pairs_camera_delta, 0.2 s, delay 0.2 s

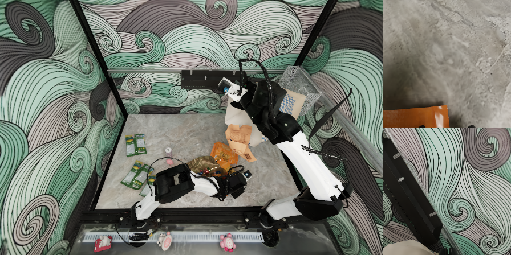R 175 -166 594, -19 -72 66, 48 -66 -58, 3. L 262 317 857, 61 18 77, 49 68 -55, 31. Camera 887, 0 -65 -76

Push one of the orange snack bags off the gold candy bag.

R: position x=+0 y=+0 z=+0 rotation rx=-0.1 ry=+0.0 rz=+0.0 grip=-3 | L: position x=+10 y=+28 z=+9 rotation rx=-2.1 ry=-1.2 rz=+2.2 grip=-1
